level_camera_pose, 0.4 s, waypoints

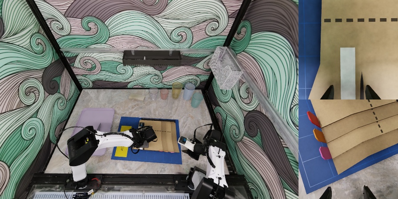R 211 799 295, -50 78 37, 42 -15 90, 41. L -55 850 356, 3 91 41, 100 0 -7, 39. Camera 887, 0 76 65, 100 0 0
R553700324450578537542485590041 L486713339503591541600500493039

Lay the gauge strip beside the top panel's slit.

R553700324449578536542486590042 L486701339503591541600500493040
